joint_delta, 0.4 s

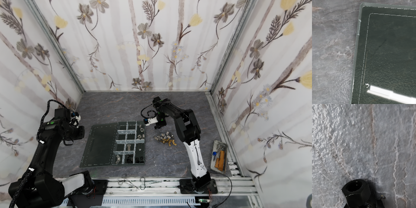R joints 25 129 100 -59 -9 -76, 385 -92 16, -4 15 -99, 98 20 -1, 21. L joints 16 67 59 -64 3 5, 238 365 162, 32 5 -95, 16 -99 0, 20. Camera -130 -74 887, 64 0 -77, -1 -100 0

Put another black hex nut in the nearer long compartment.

R508473539432505494479 L500500500500500500499
